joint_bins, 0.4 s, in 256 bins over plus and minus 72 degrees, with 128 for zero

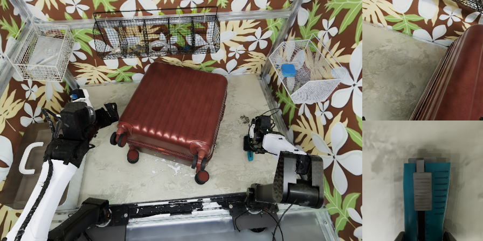R joints -13 79 34 -27 1 -1, 256 -361 24, 29 -8 -95, -20 -98 2, 30. L joints -13 56 58 -29 -7 -25, 329 254 300, 88 -7 -47, 9 -95 31, 91. Camera -112 -14 888, 53 -3 -85, -7 -100 -2

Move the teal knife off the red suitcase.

128 130 126 129 127 128 64 87 135 143 96 110 109 255
